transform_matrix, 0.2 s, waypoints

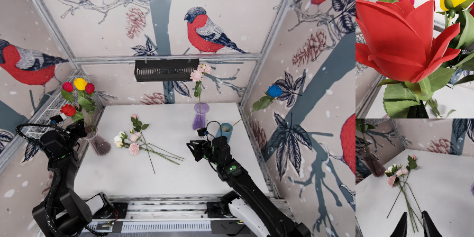R 251 -124 229, 65 68 -33, 63 -73 -26, 23. L 355 433 297, 100 1 -7, 3 -95 30, 3. Camera -120 -74 871, 64 1 -77, -1 -100 -2
right matrix: 0.422 0.632 0.650 0.251 0.037 -0.728 0.685 -0.124 0.906 -0.265 -0.330 0.229; gripper: 0.023
left matrix: 0.064 0.030 0.997 0.355 0.297 -0.955 0.009 0.433 0.953 0.296 -0.070 0.297; gripper: 0.003

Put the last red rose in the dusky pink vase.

right matrix: 0.422 0.632 0.650 0.251 0.037 -0.728 0.684 -0.124 0.906 -0.265 -0.331 0.229; gripper: 0.024
left matrix: 0.039 0.022 0.999 0.352 0.258 -0.966 0.012 0.433 0.965 0.257 -0.043 0.304; gripper: 0.000
